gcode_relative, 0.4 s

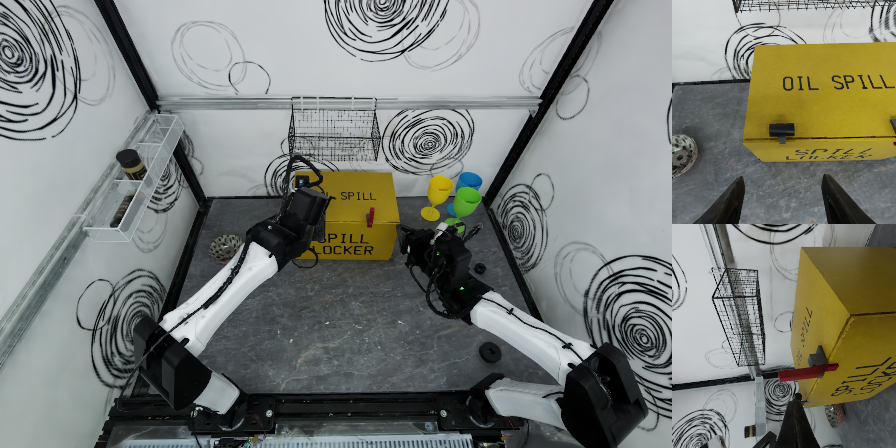R 378 -120 280, 91 38 -17, -15 -7 -99, 0. L 391 128 308, 81 -1 -59, -3 -100 -2, 56. Camera -119 63 901, 64 -2 -77, -1 -100 1

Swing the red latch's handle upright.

T2 G91 G1 X0.6 Y0.3 Z-2.0 A-0.1 B0.1 C0.0 S56.1
